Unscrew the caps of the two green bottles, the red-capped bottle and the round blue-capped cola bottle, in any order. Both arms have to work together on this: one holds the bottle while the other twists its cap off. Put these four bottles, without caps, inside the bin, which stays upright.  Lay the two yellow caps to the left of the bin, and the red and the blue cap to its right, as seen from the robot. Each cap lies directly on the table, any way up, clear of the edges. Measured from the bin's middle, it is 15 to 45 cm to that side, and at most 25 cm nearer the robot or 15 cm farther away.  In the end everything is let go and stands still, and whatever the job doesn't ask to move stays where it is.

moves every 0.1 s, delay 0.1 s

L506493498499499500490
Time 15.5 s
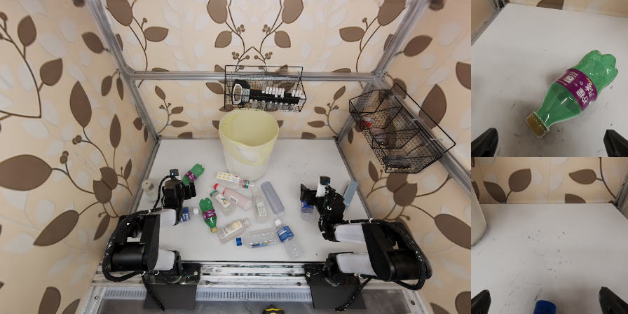C551 R589691369497530595600502502095 L435699375488553584599497516094

L511487496499498500490
L527474485495495498494
L538461477493491495500
L545468460486486492500
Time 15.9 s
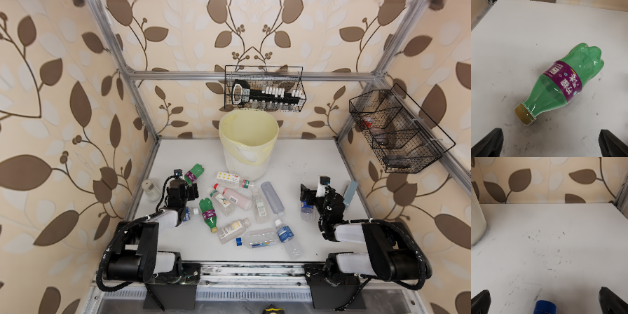C551 R589691369497530595600502502095 L446693372491556582599496513085

L542488444478482490500
L535510426470480493500
L528518416468479497500
L521513411471480502500
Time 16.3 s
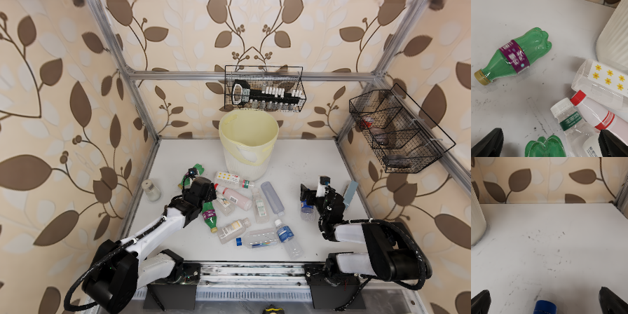C551 R589691369497530595600502502095 L467688356495573569597488520085

L516508412475481507500
L499514435482483510500
L485520459489484512500
L473519485495486510500
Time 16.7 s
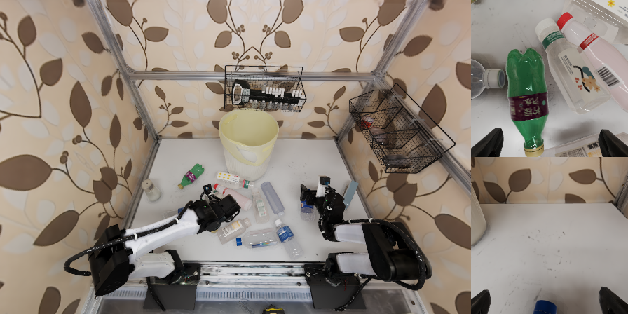C551 R589691369497530595600502502095 L478690335491585552596494527085

L476515497499490508500
L480510500500494507500
L485505501501496506500
L488502501501498506500
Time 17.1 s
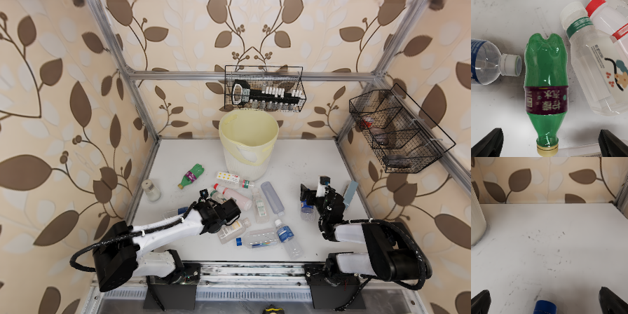C551 R589691369497530595600502502095 L474695333484586548594498535085

L488501501501498506500
L488501500501498506500
L488501500501498506500
L489501499501498505500
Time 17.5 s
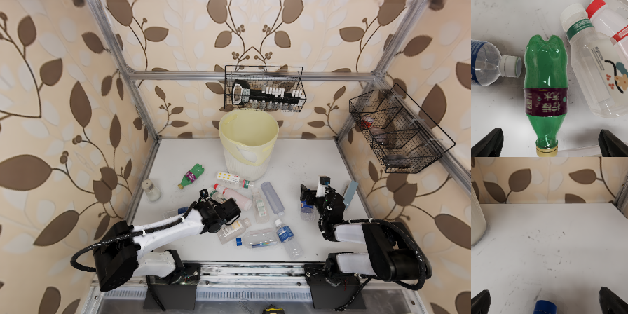C551 R589691369497530595600502502095 L474695334483586549593499536085

L490501499500499505500
L493501499500499503500
L496500499
L498501499
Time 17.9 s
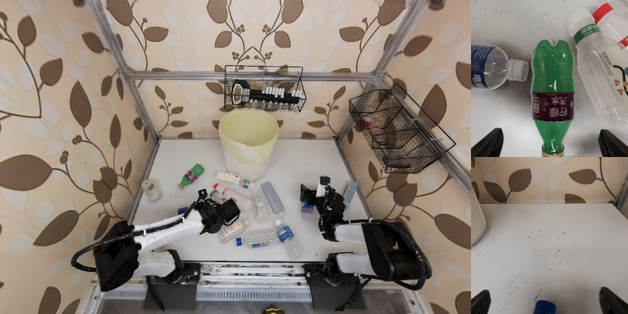C551 R589691369497530595600502502095 L472695334479585549593501537085

hold
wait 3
L501501500
L502503501
L503508504
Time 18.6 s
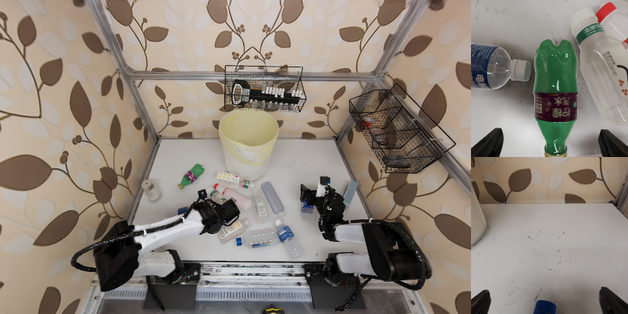C551 R589691369497530595600502502095 L471695334479585549593502537085

L504513506
L503517509
L504517512
L503523518501502498500
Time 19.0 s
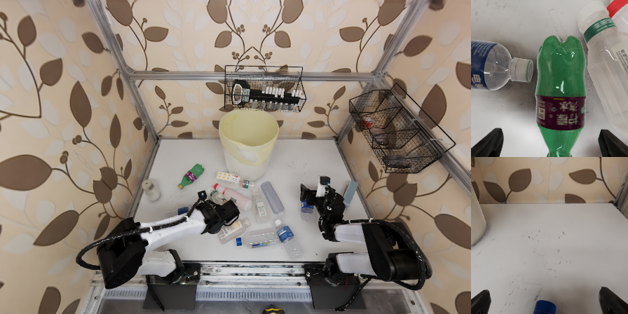C551 R589691369497530595600502502095 L470700335476585547592504539085

L502530522501503498500
L503529522501503497500
L507524520502504496500
L513513516502505494500
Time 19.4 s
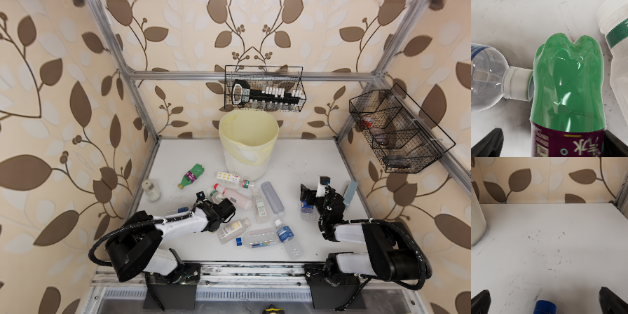C551 R589691369497530595600502502095 L466710339472584546591507541085

L514506512502505494500
L513502508501505495485
L511501505500504496485
L509502502500503497492
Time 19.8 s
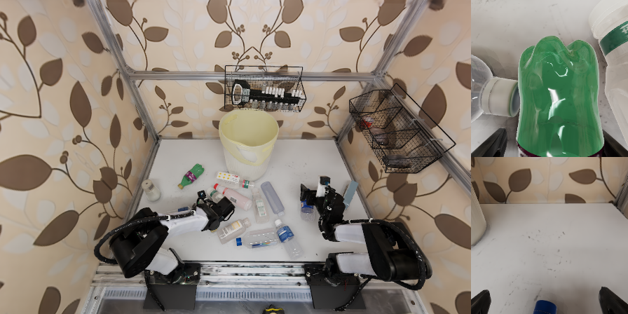C551 R589691369497530595600502502095 L467711342475584548592504539071

L508502501499503497500
L508502501499503497500
L507502501499503498500
L505501501500502498460
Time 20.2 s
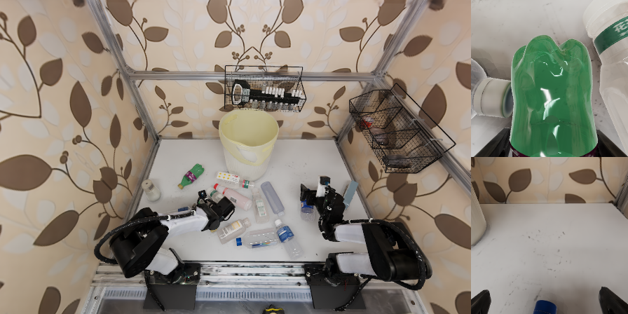C551 R589691369497530595600502502095 L469712342478585548593503538070

L503500500500501499460
L502499500500500499472
L501498500500500500473
L500498500500500500473
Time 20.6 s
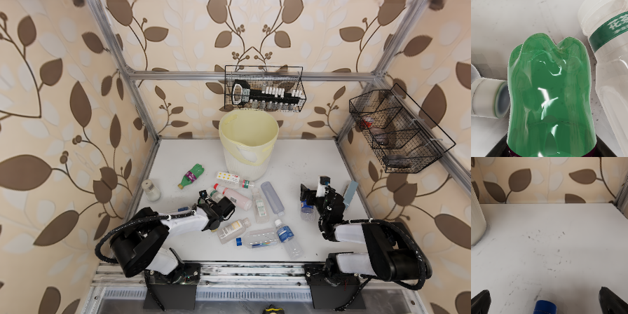C551 R589691369497530595600502502095 L469712342478585548593502537058

hold
L501492499
L501486499
R495495500501498502500 L501467499
R490490500503496504500 L502449500
R467477495503488519500 L511435503500509498490
R445465490504481534500 L517433502498518499490
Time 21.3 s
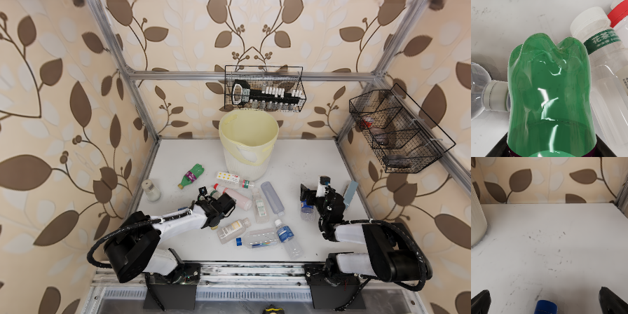C551 R588690369494529596600506504095 L471700344482585550593499536058

R426460483497474549500 L529446500494537503490
R420464478489471557500 L540458499492553506490
R418468471477468559500 L549466499494564508490
R418465467470466559500 L555466500498570507490
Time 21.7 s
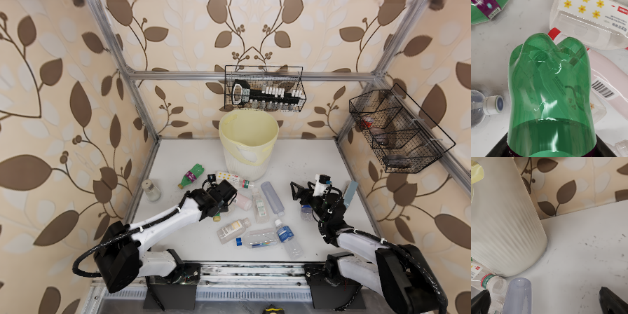C551 R566678363458519589581552528095 L482685345501587549600501496058

R421462461462466555500 L558464501504572506490
R424461456457465551500 L559464502509573504490
R432466456455468542500 L557463503515571503490
R439470458455470534500 L557461505519569500490
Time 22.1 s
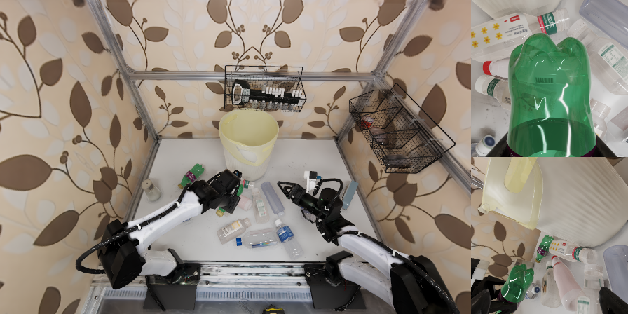C551 R542667353423513562533592522095 L498677344528588539574506433058

R447481477466479522500 L546465506518553497490
R451490495477487513500 L534471506515537496490
R457499508487494507500 L521478505511522495490
R462495515496499505500 L515481506508512495490
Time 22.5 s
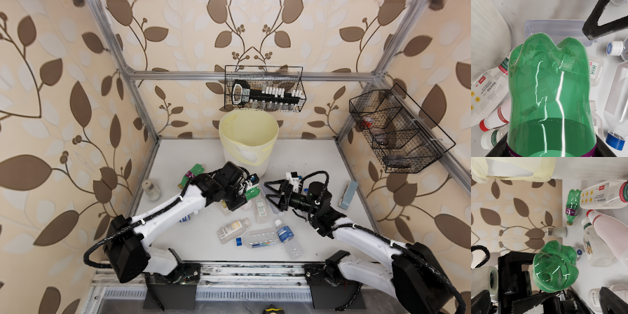C551 R525668347410518541517598494095 L507673343542585531538514409058

R474484516503502505486 L512482508507506494490
R482477515507502505486 L511482509506503494490
R491476511507502505492 L510482509505502494490
R494480508507502504500 L510482509505501494490
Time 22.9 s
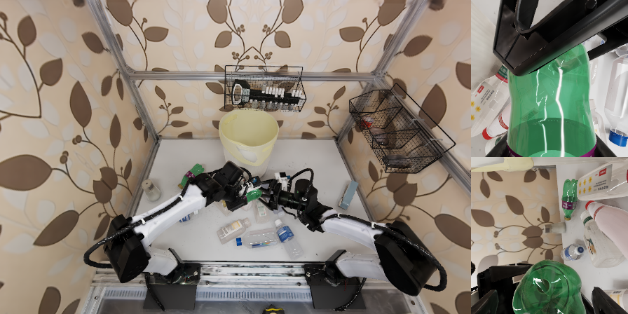C551 R519668350410517541515599492081 L507672343544584530534516407058

R495483505506501503500 L508484508504500494490
R495484504505501503500 L506490505503500496490
R495485504505500503500 L503495502
R495485504505500503500 L501497501
